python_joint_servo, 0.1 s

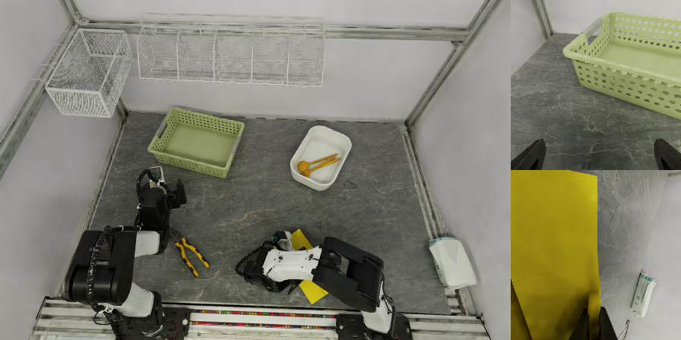R joints 70 117 62 -74 46 50, 186 -148 33, 51 -66 -54, 31 -45 84, 8. L joints 0 90 22 46 -12 -2, 389 331 82, 91 18 -38, 19 -98 -2, 91. Camera -80 37 944, 53 0 -85, 3 -100 2
right.servo_j([1.215, 2.043, 1.085, -1.285, 0.806, 0.871])
right.gripper.move(0.008)
left.servo_j([-0.001, 1.574, 0.383, 0.808, -0.201, -0.043])
left.gripper.move(0.091)

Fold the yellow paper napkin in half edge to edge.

right.servo_j([1.215, 2.039, 1.087, -1.291, 0.812, 0.874])
right.gripper.move(0.000)
